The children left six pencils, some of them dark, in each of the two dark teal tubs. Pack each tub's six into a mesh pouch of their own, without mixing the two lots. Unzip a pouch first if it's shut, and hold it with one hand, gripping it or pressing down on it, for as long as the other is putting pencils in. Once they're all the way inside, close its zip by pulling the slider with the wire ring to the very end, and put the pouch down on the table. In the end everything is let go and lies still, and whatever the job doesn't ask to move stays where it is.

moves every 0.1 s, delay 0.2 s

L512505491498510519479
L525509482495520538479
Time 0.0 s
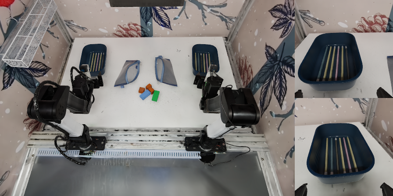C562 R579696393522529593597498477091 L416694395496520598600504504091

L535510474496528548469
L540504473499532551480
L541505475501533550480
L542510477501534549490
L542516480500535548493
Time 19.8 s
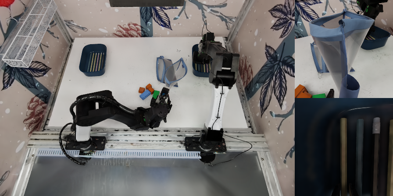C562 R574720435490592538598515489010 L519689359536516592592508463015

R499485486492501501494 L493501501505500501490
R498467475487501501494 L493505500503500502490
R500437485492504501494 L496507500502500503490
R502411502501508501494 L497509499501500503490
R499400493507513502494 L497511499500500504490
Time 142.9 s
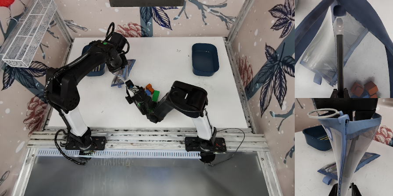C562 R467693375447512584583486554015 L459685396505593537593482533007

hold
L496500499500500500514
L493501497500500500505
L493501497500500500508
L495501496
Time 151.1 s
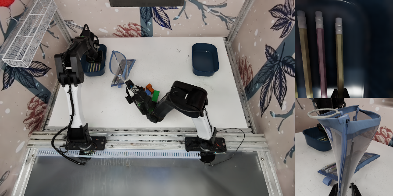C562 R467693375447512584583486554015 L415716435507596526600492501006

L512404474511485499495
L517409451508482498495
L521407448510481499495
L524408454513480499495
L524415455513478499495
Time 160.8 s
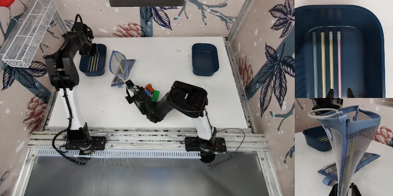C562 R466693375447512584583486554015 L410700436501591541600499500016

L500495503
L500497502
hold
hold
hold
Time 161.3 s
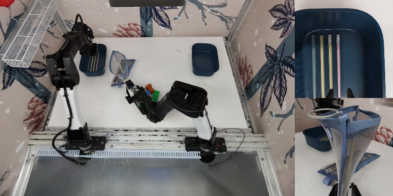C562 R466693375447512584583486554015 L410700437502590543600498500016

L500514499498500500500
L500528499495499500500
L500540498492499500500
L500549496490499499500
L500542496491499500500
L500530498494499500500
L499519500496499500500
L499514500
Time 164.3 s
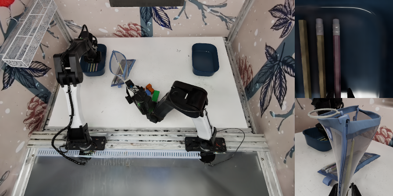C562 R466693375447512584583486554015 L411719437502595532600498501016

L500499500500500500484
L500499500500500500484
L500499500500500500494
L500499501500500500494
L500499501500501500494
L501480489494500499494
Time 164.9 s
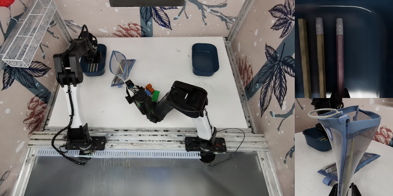C562 R466693375447512584583486554015 L411719436502595531600498501007

L502460477489499499494
L502431494498496499494
L501410514510492499494
L510406502514488498494
L518410481513486497494
L527414461511484496494
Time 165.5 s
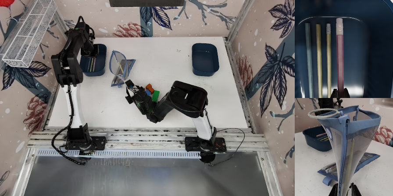C562 R466693375447512584583486554015 L410702437502595531600497505007

L530410460513483496494
L532411464516481496494
L531417465516480495494
L542435464513483494494
L553449464511486493494
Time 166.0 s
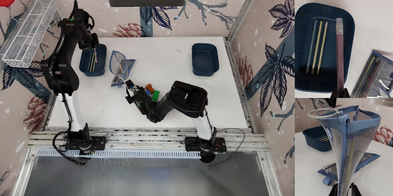C562 R466693375447512584583486554015 L422672424499590543597491522007

L561476466505491494494
L563495468501495495494
L550506475499497497494
L539507480499498498494
L519497490501497499494
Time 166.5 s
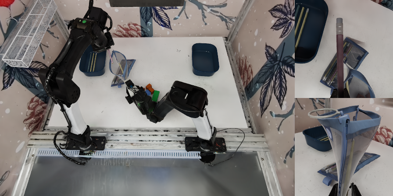C562 R466693375447512584583486554015 L447662409501588547595484528007

L504491497503496499494
L496489501504496499494
L496488502504497500494
L496488502504498500494
L496489502504498500494
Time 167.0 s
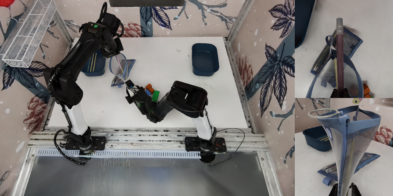C562 R466693375447512584583486554015 L455665405502590544594484529007

L497489502504499500494
L498489502504499499494
L499489501504500499494
L499490501503500499494
L500493502
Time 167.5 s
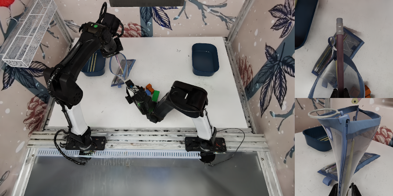C562 R466693375447512584583486554015 L454664405501589545594484530007

L500497503
L500499502
hold
hold
hold
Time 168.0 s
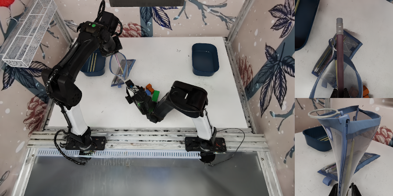C562 R466693375447512584583486554015 L454662405501588547594483530007

L501501501
L501502501
L501502501
L501502501
L501502501
L501502501
L501502501
L501502500
L503510504509497501494
L504518507519495502494
L507527492518495504494
L513520482517496503494
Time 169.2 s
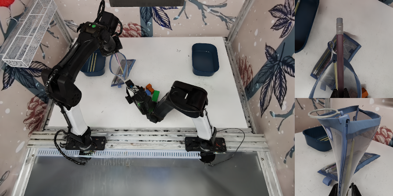C562 R466693375447512584583486554015 L454664406500587550594483530007

L517509480513498500494
L515509478507498499494
L510511483500498497494
L506516486494499497494
L502518491490499496494
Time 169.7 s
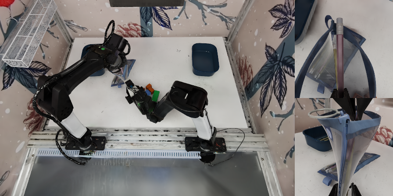C562 R466693375447512584583486554015 L459675397497581558594483529007

L502522493486500495494
L499527494483501494494
L499528495481501494494
R499498500 L497527497482500495494
R499495500 L494529498483499497494
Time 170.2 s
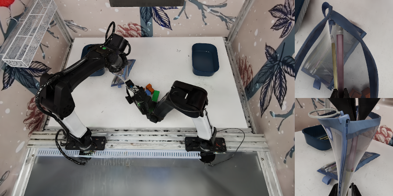C562 R467694375448513584583486554015 L460679397502586552593480531007

R498493499502500503490 L494527495486499499494
R498492499502500504490 L495524490488500500494
R497491499502500504490 L495520488490500501494
R497490499502500504490 L495520488490500502494
R498491499502500504490 L495520488490500502494
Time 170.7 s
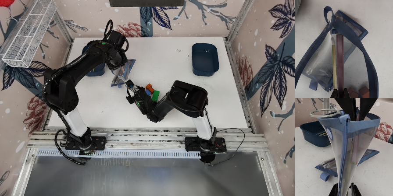C562 R468695375448516584583485554015 L460681399506589545591477534007

R498491499502500504490 L495520488490500502494
R498492499502500504490 L495519488491500502494
R498491499502500504490 L496517488492501502494
R499489501502500504490 L496514489493501502494
R500488502502500505490 L497511491494501502494
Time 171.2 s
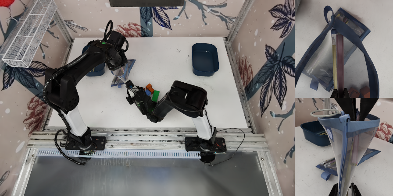C562 R467696375448516584583484554015 L459683399506590542591478534007

R500488502502501505490 L498510491495500502494
R501488503502501505490 L500508492496501501494
R501487503502501505490 L501505493
R501488503502501505490 L501504494
R501488504502502505490 L502502495
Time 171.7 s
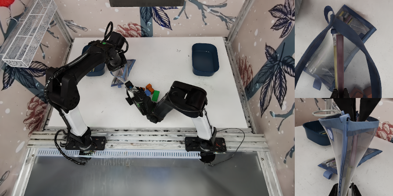C562 R467696374447516583582484555015 L458685399504592540592481535007

R501490503502501504490 L502499498
R503502503 L502490507505500500494
R504506504499502496490 L501487509506500500494
R504506504498502496490 L501487509506499500494
R504506504498502496490 L500488509506499500494
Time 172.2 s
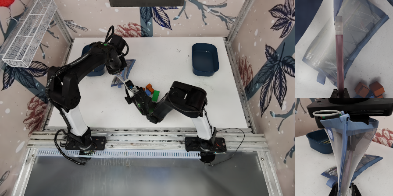C562 R465691374445509583582488556015 L458689395504595532592484536007

R504506503499502497490 L500488509506499500494
R503507503499502497490 L500489508505499500494
R503507503499501497490 L500490507505499500494
R503508502499501497490 L499491507505499500494
R502509501498501497490 L499493505504499500494
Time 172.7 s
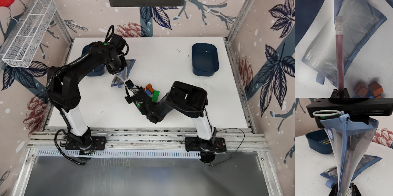C562 R466691374446509583583488555015 L458688395504594533592484535007

R502509500498501497490 L499493504503499500494
R501509499498500497490 L499494503
R501509499498500497490 L499495503
R501509499498500497490 L499496502
R501509499498500497490 L499496502
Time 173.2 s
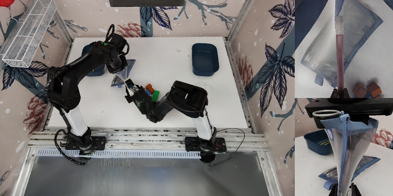C562 R466690375447509584583488554015 L458687396504594535592483535007

R501509499498500497490 L499496502
R501509499498500497490 L500497502
R501509499498500497490 L500498502
R501509499498500497490 L500498502
R501507498 L500498502
R500504498
R499501498
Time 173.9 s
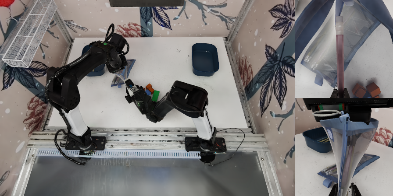C562 R466692375448512584583487554015 L458686396504593536592483534007

R499501498
R499500498
R499500498
L499501500500499500514
L499501500500499500510
R499500498 L499501500500500499508
R496497498501498502490 L503502498
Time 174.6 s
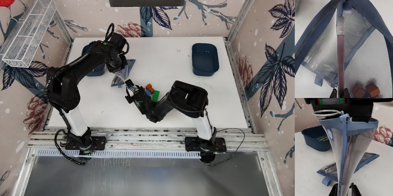C562 R467693375448513585584486553015 L458686397503593537592483535013

R495495498501497502490 L506503497499502498500
R495495498501497502490 L506504497499502498500
R495495498501497502490 L499487491499504502500
R496495499501498502490 L491471484499505505500
R497495499 L490448490505508505500
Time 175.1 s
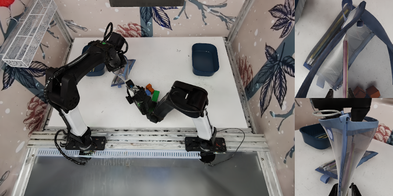C562 R468694375449514585584486553015 L457685397502592538591483536017

R498496500 L491432500511511505500
R498497500 L476440518513510506500
R499498500 L459456531512508507500
L442479542509507510500
L439490548507508510500
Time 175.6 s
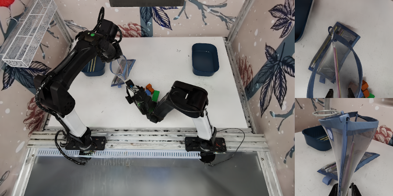C562 R467693375448512584583487554015 L453663400506586551594478526017

L446511551504512511500
L451529554501514511500
L457552549495516511500
L461562546492517511500
L465566543491518510500
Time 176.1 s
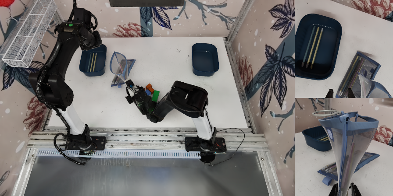C562 R467693375447512584583487554015 L426661417497582557597488523017

L467567540491518509500
L469563540493516507500
L469559542495513506500
L480552530496510504500
L490546517496508502500
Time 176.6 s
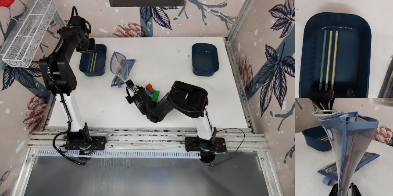C562 R467693375447512584583487554015 L410686431494589546600502509017

L499531507497506500500
L503521505499505499500
L503520503498503499500
L502521501497503499500
L502521500497502499500
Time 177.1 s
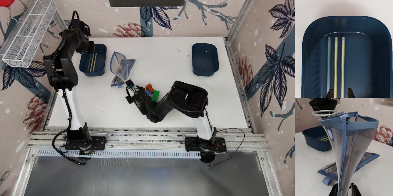C562 R467693375447512584583487554015 L405695437493589545600505504017

L502521500497502498500
L502520500497502498500
L502516499497501499500
L500507499
L500500500
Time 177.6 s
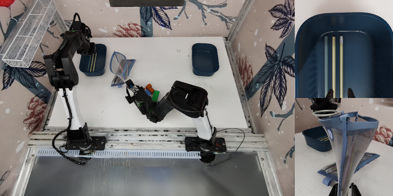C562 R467692375447512584583487554015 L406699437495590543600505502017

L500497501
L500497501
L500497501
L500497501
L500497501
L500497501
L500497501
L500497501
L500497501
L500512500498500500500
L499527500495500499500
L500539500493501499500
L500547499491501499500
L499539499493500499500
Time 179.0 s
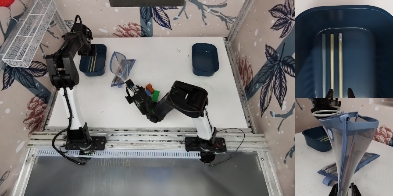C562 R467692375447512584583487554015 L406703437495591541600504501017

L499529501495500499500
L499518502
L499513503498500500500
L499510501
L499508500
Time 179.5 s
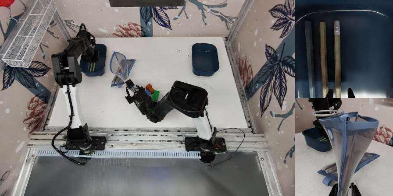C562 R467692375447512584583487554015 L406717436496595532600504501017

L500506497
L500505497
L500505497
L500505497
L500504497
L500503498
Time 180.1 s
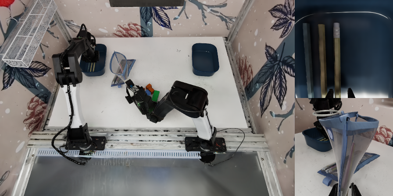C562 R467692375447512584583487554015 L406718437496595532600504501017

L500501498
hold
hold
hold
hold
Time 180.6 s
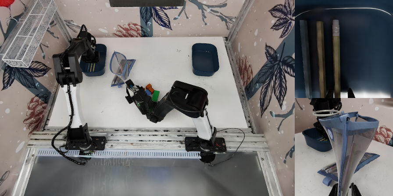C562 R467692375447512584583487554015 L406719437496595531600504501017

hold
hold
L499499500501500500483
L499499501501500500483
L500500500501500500494
L499500501501500500495
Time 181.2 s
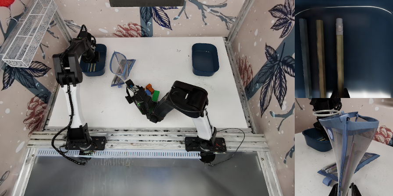C562 R467692375447512584583487554015 L406719437496595531600504501006

L499500500501500500495
L501479489495500499495
L503460477489499498495
L503429492498496498495
L504407511509492498495
L514408495512488496495
